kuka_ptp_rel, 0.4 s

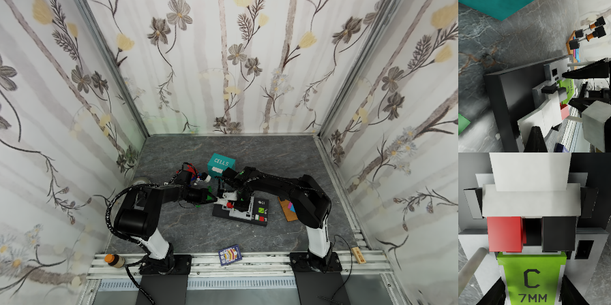R joints 51 115 85 -61 1 -27, 237 -18 58, -1 -2 -100, 97 -22 0, 54. L joints -10 96 39 -10 56 -9, 264 114 64, 5 -85 -53, -28 -52 81, 0. Camera -130 52 908, 63 -1 -78, -2 -100 0

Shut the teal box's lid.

R: PTP_REL {A1 0.04, A2 0.71, A3 0.44, A4 -0.08, A5 0.02, A6 -0.11}
R: GRIP(47.9)
L: GRIP(0.6)
